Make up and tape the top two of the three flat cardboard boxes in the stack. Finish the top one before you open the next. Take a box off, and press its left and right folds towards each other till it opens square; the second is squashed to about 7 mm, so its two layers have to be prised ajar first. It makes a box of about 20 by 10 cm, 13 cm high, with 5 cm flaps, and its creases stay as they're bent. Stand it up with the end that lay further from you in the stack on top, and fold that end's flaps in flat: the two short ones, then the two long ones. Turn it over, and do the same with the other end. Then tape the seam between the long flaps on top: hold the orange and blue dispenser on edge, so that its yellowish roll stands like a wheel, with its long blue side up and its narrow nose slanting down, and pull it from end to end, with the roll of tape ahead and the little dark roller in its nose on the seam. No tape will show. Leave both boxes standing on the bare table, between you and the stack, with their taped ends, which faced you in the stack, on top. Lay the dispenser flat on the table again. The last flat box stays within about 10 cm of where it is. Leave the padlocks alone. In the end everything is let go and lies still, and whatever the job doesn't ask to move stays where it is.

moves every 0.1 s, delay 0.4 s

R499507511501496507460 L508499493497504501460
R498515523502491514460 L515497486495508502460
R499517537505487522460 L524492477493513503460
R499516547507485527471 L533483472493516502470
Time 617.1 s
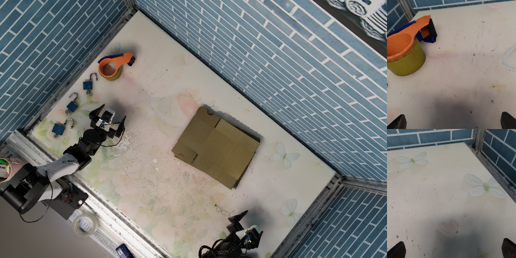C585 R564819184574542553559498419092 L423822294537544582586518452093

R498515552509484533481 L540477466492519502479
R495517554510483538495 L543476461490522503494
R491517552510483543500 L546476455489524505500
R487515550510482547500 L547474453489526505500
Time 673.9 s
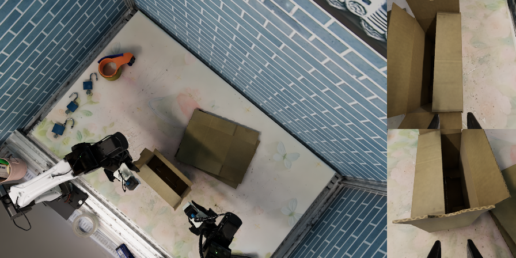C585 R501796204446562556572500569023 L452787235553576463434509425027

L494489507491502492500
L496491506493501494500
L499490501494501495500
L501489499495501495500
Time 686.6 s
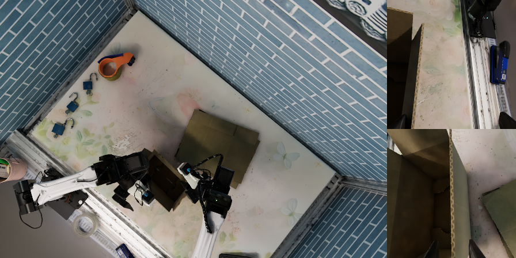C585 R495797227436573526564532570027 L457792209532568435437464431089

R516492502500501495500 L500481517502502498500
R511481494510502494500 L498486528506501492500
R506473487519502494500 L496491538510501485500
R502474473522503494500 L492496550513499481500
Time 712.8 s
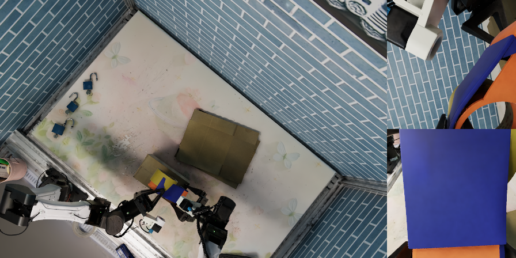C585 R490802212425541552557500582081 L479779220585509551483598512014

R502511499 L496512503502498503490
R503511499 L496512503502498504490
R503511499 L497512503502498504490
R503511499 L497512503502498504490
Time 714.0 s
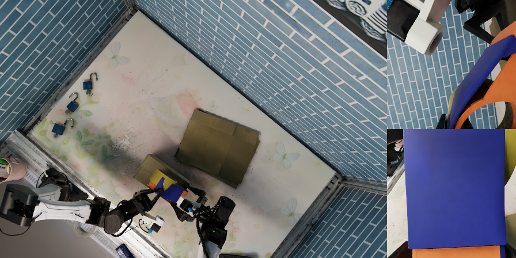C585 R490802212424538553557500582081 L478779220585507551486598510014

R504511498497501496500 L499509502502499505490
R504510499497501496500 L499509501502499504490
R504510498497501496500 L499509501502499504490
R504511498497501496500 L499508501502500504490
R504511499497501496500 L499508501502500504490
R504510499497501496500 L500508500502500504490
R504510499497501496500 L500507500501500504490
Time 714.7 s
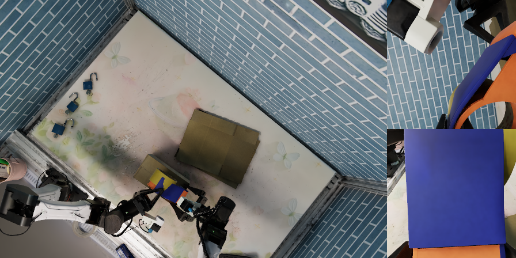C585 R490802212424537553557500582081 L478779220585507552486598510014

R504510498497501496500 L492503505502502503490
R504510498497501496500 L484499510502504502490
R504511499497501496500 L477503515503504504490
R504510499497502496500 L475508516503504506490
R504510499497502496500 L477509515502504506490
R504511499497501496500 L477510515502504506490
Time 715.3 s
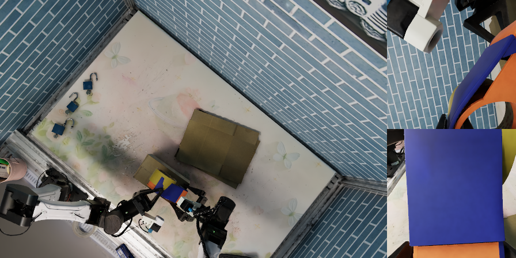C585 R490802212423537553557500582081 L476779220585507552486598511014

R504511499497501496500 L477511515502504506490
R504511499497501496500 L477512514501505506490
R504511499497501496500 L477512514501505506490
R504510499497502496500 L477513514501505506490
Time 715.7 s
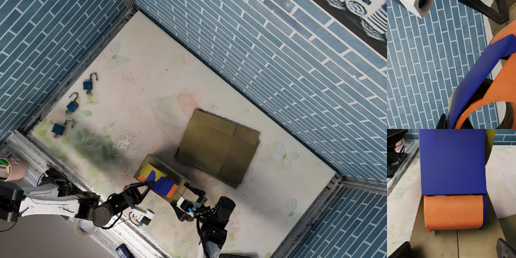C585 R490802212423537553557500582081 L468779226585507552485598512014

R504511499497501496500 L477514513501505506490
R504511499497501496500 L477515512501505507490
R504511499497502496500 L477515512501505507490
R504511499497502496500 L478516511501505507490
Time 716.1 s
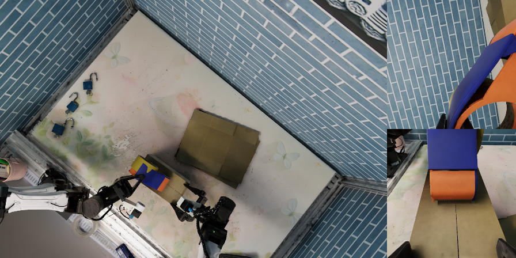C585 R490802212423537553557500582081 L460779232585507552485598512014

R504511499497502496500 L478517510500506507490
R504511499497501496500 L478517510500506507490
R504511499497501496500 L478515510499506506490
R504511499497502495500 L479513510499506505490
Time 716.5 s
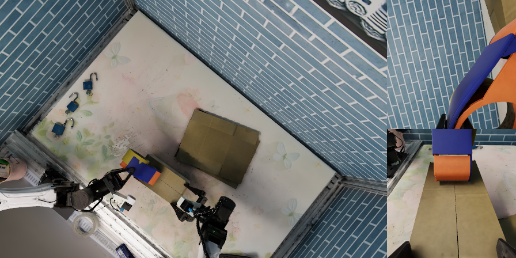C585 R490802212423537553557500582081 L451779238585507552485598513014

R504511499497502495500 L482515508498504505490
R504511499497502496500 L484516507498503506490
R503511497496501496500 L491496502498503505490
R503511496495501496500 L495476500499502504490
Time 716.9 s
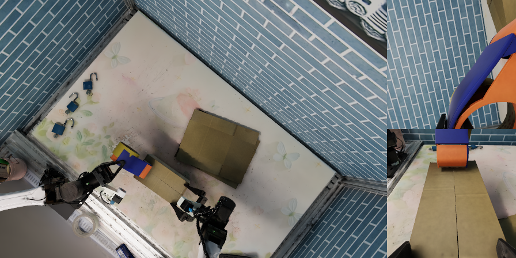C585 R490802212423537553557500582081 L443779244585506552485598513014

R505496496496501495500 L501462495499504503490
R507481496498501495500 L503453495499504500490
R507476497498501495500 L503446494500504495490
R504471498499501497500 L503436495501504488490
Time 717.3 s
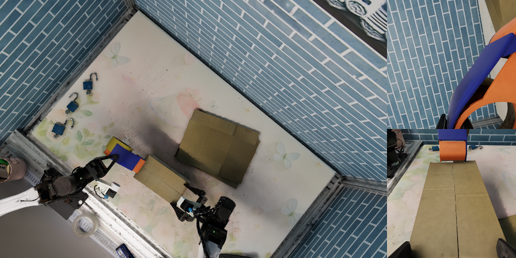C585 R490802212423537553557500582081 L438780249584510554481598512014

R502473498 L504419496504502478490
R501476498 L504406497506501471490
R501479499504500500500 L506410497507501470490
R502480501505500499500 L506418497506502471490
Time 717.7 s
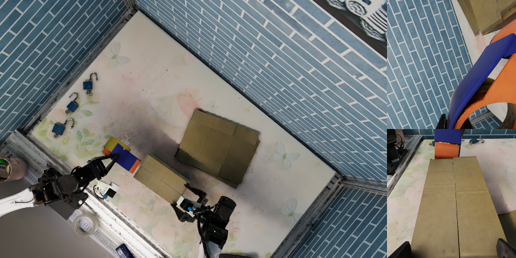C585 R490802212425542551557503582081 L437783249579531552460591507014

R502480502506500499500 L507423496506503471490
R502481503506500499500 L507422495506504470490
R502487502504500500500 L508421495506504469490
R501493501 L508421495506504469490
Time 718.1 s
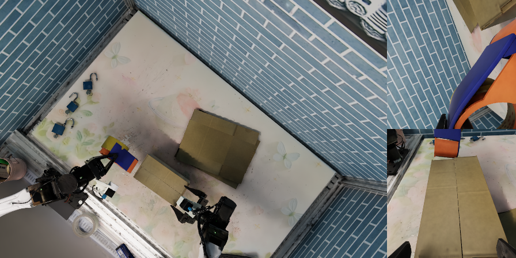C585 R490800211425543550557505582081 L436780249577534554457590506014

R499498500 L507424495506503470490
L507432496505503473490
L507447497504502478490
L507462498504502483490
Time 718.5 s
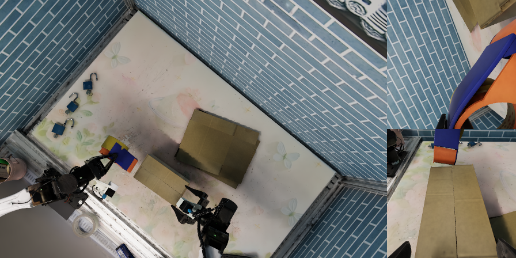C585 R491795211426543552558500582081 L436779249578533554457590507014

L506472499503501487490
L505477500503501489490
L504481500503500491490
L503485501503500493490
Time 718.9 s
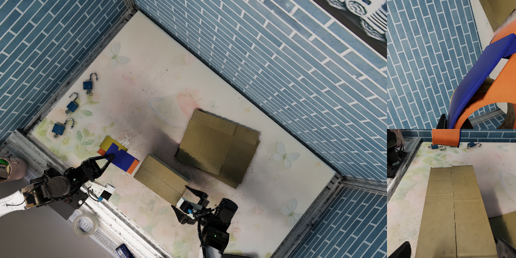C585 R491795211426542552558500582081 L437767249582520553471595509014

L502489501502500495490
L500494502501499497490
L500498501
hold
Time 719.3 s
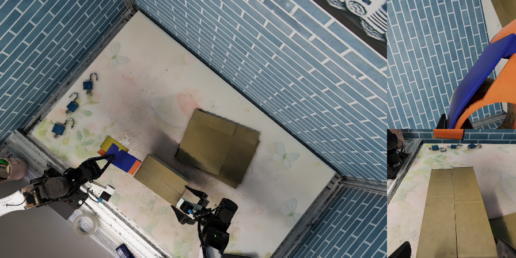C585 R491795211425541552557500582081 L438762248584514553478597510014

L499503501
L499503501
L499503501
L499503501
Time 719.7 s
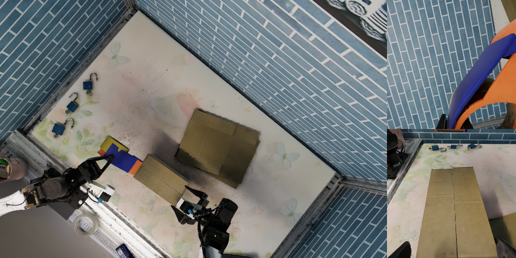C585 R491795211425541552557500582081 L439760248585509553482598512014

L500503501
L500503501
L500503500
L500503500
L500503500
L500503500
L500503500
L505506505493500502490
L510509510485500503490
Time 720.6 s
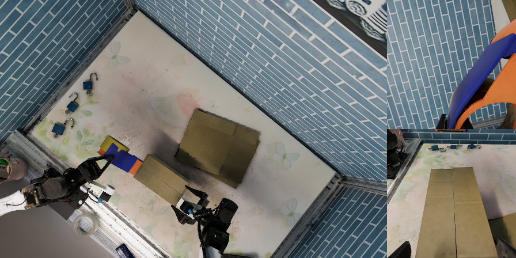C585 R491795212425541552557500582081 L439760248584509553482598512014

L515506524476495504490
L518500535470491504490
L518496547466486502490
L516500554462483501490
L511506562460480499490
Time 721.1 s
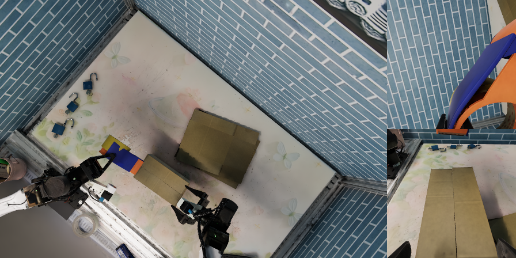C585 R491795212425541552557500582081 L440762251583515554480598504014

L508514566459478498490
L500525565459476498490
L494531563460476497490
L489534559462476496490
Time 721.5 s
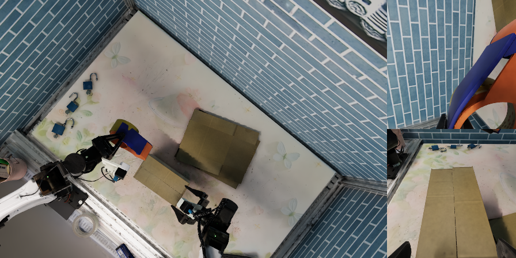C585 R491795211425541552557500582081 L447762269571537559478592469014

L487535556464476495490
L484537551466476495490
L481539546467477494490
L474543542468476494490
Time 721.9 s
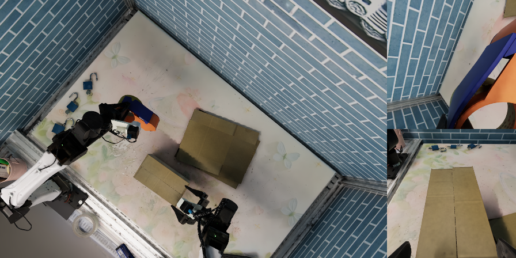C585 R491795211425541552557500582081 L449769295555558560495574433014

L469546540468475493490
L465549537468474493490
L462551534468474492490
L458554529468473492490
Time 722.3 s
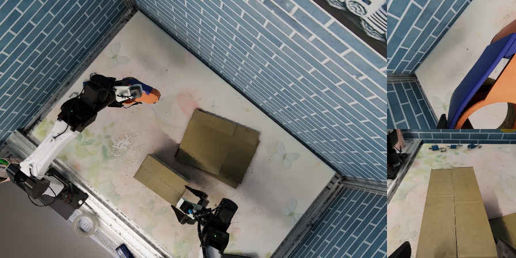C585 R491795211425541552557500582081 L444781317542573554520551416014

L455556525468472491490
L453556523470473492490
L453556522473475492490
L468546511482484495490
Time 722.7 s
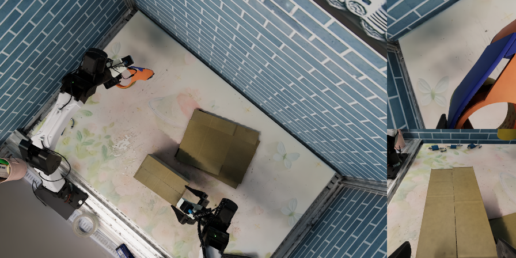C585 R491795211425541552557500582081 L433796334533583545548527416014

L483537500491493497490
L496528489495500498490
L504525487496503498490
L504510489498503498490
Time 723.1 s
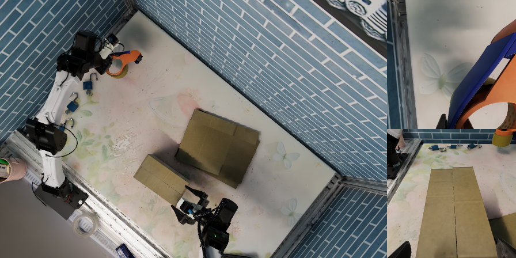C585 R491795211425541552557500582081 L418814348526590536572507431014

L504500492499503497490
L503498489497503498490
L503495487496503498490
L503495486495503498490
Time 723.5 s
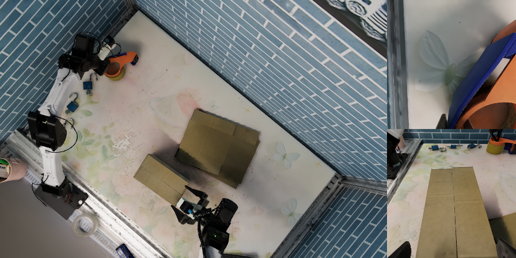C585 R491795211425541552557500582081 L413827348524592532576503435014

L502495486495503498490
L502495486495503498490
L502495486495503498490
L502495486495503498490
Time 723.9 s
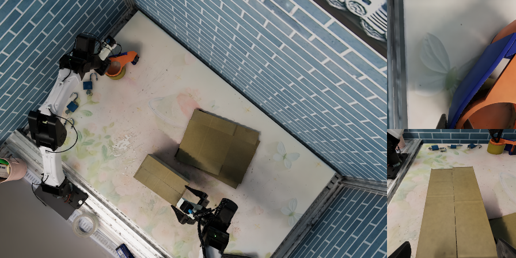C585 R491795211425541552557500582081 L414828349524591533576503435014

L502495486495502498490
L501495488496502499490
L500495490497501500490
L499497493
L499499496
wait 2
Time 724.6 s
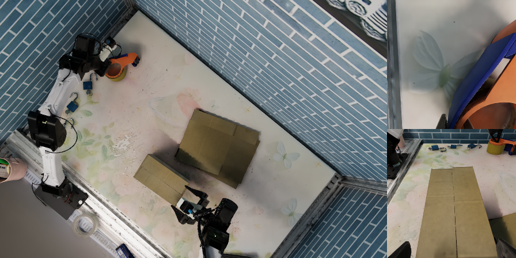C585 R491795211425541552557500582081 L414828347527592530575500434014

hold
L500502499499500501538
L499502498499500501538
L499490497498500501529
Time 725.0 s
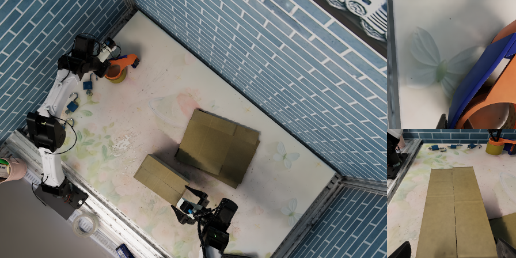C585 R491795211425541552557500582081 L414827345527592529575499434014

L498478496
R500502498 L498470498
R499503496499499499500 L499466500
R506510489494498495500 L498466498500500501500
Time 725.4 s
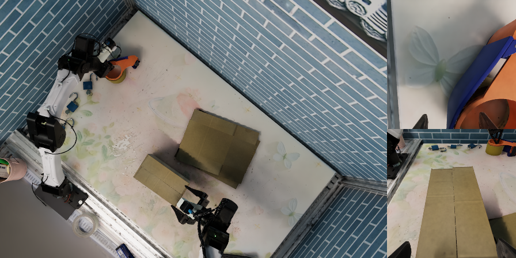C585 R491795211425541552557500582081 L414827345527592528575499433050

R513517483490498492500 L497468495
R527515477488498487500 L498463494500503500500
R537510473489498483500 L500458494503506499500
R530503481494498486474 L506469488505511496500
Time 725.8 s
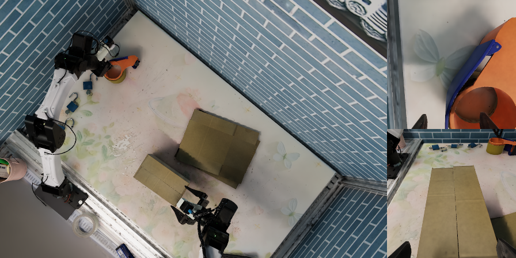C585 R491796211425542551557501582081 L414819344527592528575498433051

R518502489497498491474 L511483481506516494500
R505509494499498495487 L518497465505521492500
R501513497500498497500 L525503460506525490500
R499514498500499497500 L529506452506528489500
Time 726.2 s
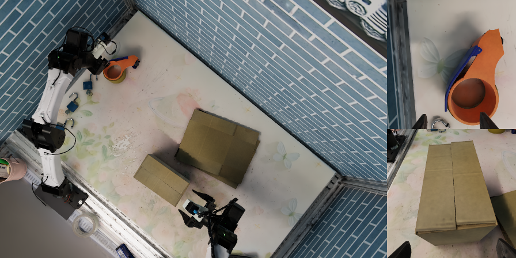C585 R499799206430553548558504581075 L415807343529591529572499431051

R497514499499499498500 L531503449507531487500
R498512500 L529502446508531486500
R498512501 L528502445507531485500
R497513501 L527504443506531485500
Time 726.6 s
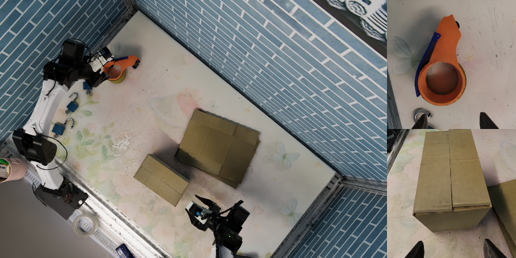C585 R502802204432557547559503581056 L418806328540589522557494418051

R497513501 L527505442506532485500
R497512501 L527506440505532485500
R498512501 L526506439504531484500
R498513500 L526505439504531484500
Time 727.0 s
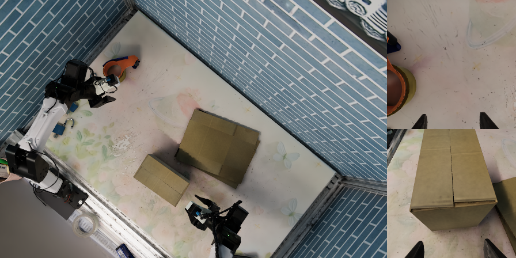C585 R502805204432557547559502581056 L425807307555583510530491405051

R498513500 L525506438503530484500
R498513500 L525505438503530484500
R498512500 L525505437502530485500
R499507501501499497500 L524506439501528485500
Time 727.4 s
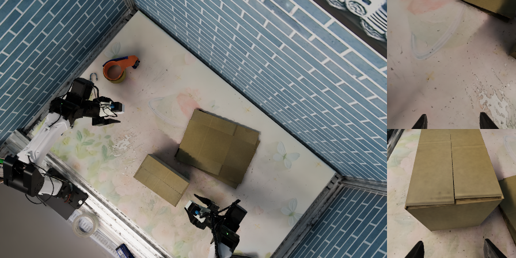C585 R501808204432557547558502581056 L432808286566575493498492400051

R500502503503499496500 L522506440500527486500
R500500503502499496500 L517506451499521489500
R499499501501499497500 L513505462498517491500
R498499500 L509504475498511494500
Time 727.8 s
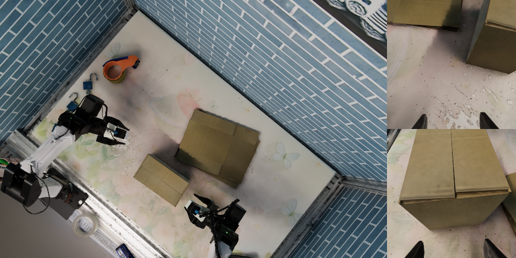C585 R501812204433557547559502581056 L440810264569567473467497406051

R498499499 L507505483496507496500
R498499499 L504505489496504498500
R497499498 L502505493495502499500
R498499498 L501505496496501499500
